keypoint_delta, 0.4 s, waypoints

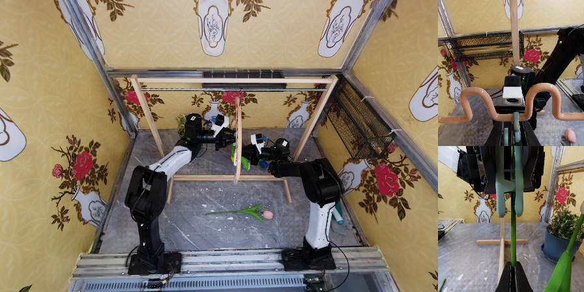R 91 674 531, -100 -6 6, 6 -3 100, 4. L 76 572 525, 100 1 0, 0 7 -100, 19. Camera 894, 0 77 64, 100 -1 0

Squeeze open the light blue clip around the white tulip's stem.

R498474494500498506499500497 L500500500499500506499500497
